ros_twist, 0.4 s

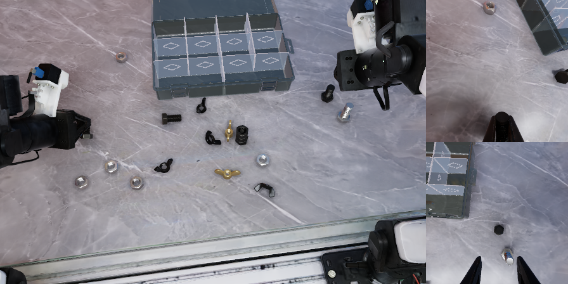R 327 -308 134, 58 -1 -82, 0 -100 0, 40. L 342 204 43, 53 -50 -68, -39 -86 33, 15. Camera -101 6 706, 48 -7 -87, -14 -99 0

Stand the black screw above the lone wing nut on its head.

right_twist: {linear: {x: 0.000, y: 0.000, z: 0.000}, angular: {x: 0.00, y: 0.00, z: 0.00}}
right_gripper: {position: 0.040}
left_twist: {linear: {x: 0.050, y: 0.090, z: 0.000}, angular: {x: -0.14, y: -0.65, z: -0.03}}
left_gripper: {position: 0.011}
